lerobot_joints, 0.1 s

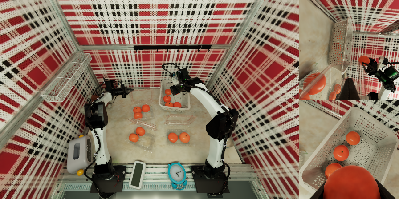R joints 18 118 118 -52 6 -10, 515 -149 230, 60 8 -79, 38 -90 20, 65. L joints 6 135 106 -6 72 -58, 564 203 176, 34 -92 -19, 9 -16 98, 0. Camera -51 54 796, 64 0 -77, -1 -100 0
{"right_j1.pos": 18.2, "right_j2.pos": 118.1, "right_j3.pos": 118.0, "right_j4.pos": -52.4, "right_j5.pos": 6.5, "right_j6.pos": -10.2, "right_grip.pos": 69, "left_j1.pos": 5.6, "left_j2.pos": 134.8, "left_j3.pos": 105.5, "left_j4.pos": -5.9, "left_j5.pos": 71.6, "left_j6.pos": -57.6, "left_grip.pos": 0}

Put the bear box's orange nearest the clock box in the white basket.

{"right_j1.pos": 15.3, "right_j2.pos": 122.8, "right_j3.pos": 117.8, "right_j4.pos": -49.9, "right_j5.pos": 4.7, "right_j6.pos": -15.6, "right_grip.pos": 62, "left_j1.pos": 5.6, "left_j2.pos": 134.8, "left_j3.pos": 105.5, "left_j4.pos": -5.9, "left_j5.pos": 71.6, "left_j6.pos": -57.6, "left_grip.pos": 0}
